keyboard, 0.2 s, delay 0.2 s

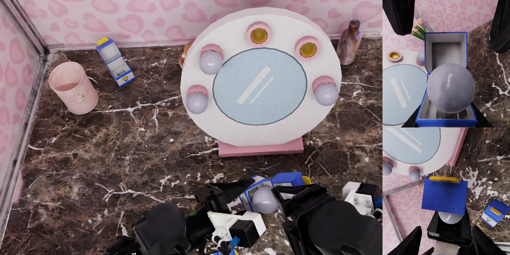R 65 629 186, -48 61 62, 23 78 -59, 66. L 18 687 230, 84 17 51, 30 64 -70, 46. Camera 856, -12 87 47, 99 13 0

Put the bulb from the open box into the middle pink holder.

R> r1 L> f1 x2
